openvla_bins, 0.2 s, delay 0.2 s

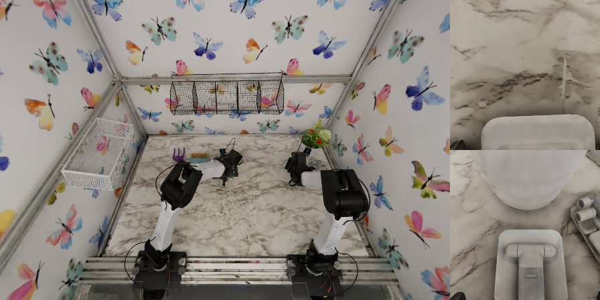R 403 85 1007, 43 -14 89, 85 39 -35, 89. L -7 117 1036, -8 12 99, 99 -9 9, 90. Camera 881, -2 -65 -76

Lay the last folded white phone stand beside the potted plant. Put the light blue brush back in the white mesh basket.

110 135 118 127 126 123 245 128 123 117 128 127 128 245
